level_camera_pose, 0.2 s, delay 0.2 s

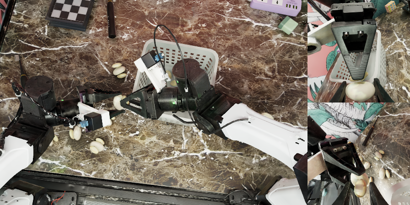R -67 707 250, -94 34 9, 33 74 59, 29. L -96 715 248, 94 24 26, 7 60 -79, 41. Camera 883, -1 94 33, 100 1 0
R483677312406534509533574559029 L476679312594524526507560421041

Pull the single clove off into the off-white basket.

R483677313407534509533574559000 L476679312594524526507560420000
